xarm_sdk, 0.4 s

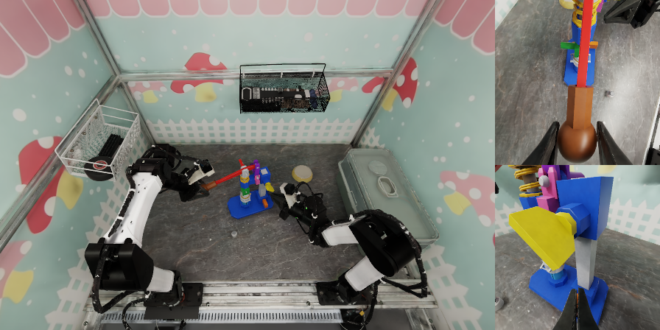R 327 -65 130, 65 74 -17, 74 -67 -4, 0. L 302 203 226, 24 -59 -77, -92 -40 1, 37. Camera -115 47 883, 63 -1 -78, -1 -100 0
right.set_servo_cartesian([326.6, -65.0, 129.8, -167.9, -79.8, 36.1])
right.set_gripper_position(0)
left.set_servo_cartesian([301.7, 203.2, 226.2, 179.0, -39.5, -65.8])
left.set_gripper_position(341)

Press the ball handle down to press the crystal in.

right.set_servo_cartesian([364.8, -77.3, 132.2, -185.3, -85.5, 66.2])
left.set_servo_cartesian([302.3, 199.2, 229.8, 180.5, -46.3, -68.5])
left.set_gripper_position(226)
